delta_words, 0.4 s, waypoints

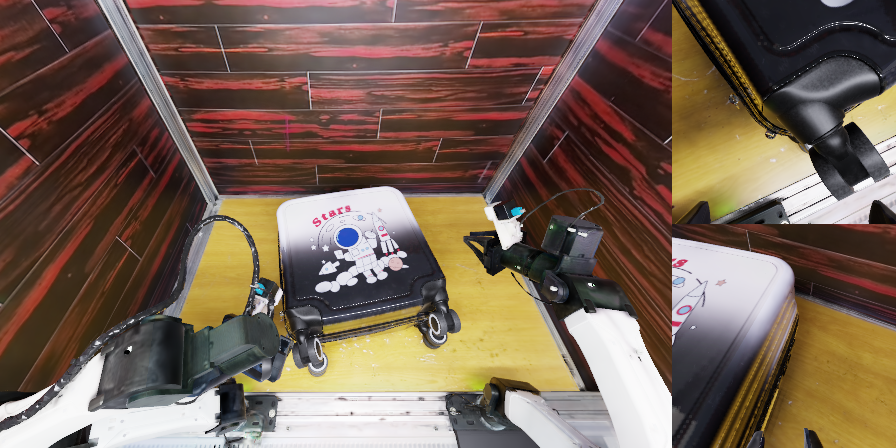R 314 502 360, -45 45 77, 87 2 49, 21. L -130 530 149, 27 85 45, 92 -8 -39, 84. Camera 797, -1 78 63, 100 1 0

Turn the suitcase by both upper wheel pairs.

R left 87 up 22 near 37 tipnear 1 ccw 17 tipright 1 close 1 L right 39 down 14 near 20 tipnear 17 ccw 27 tipright 10 close 1
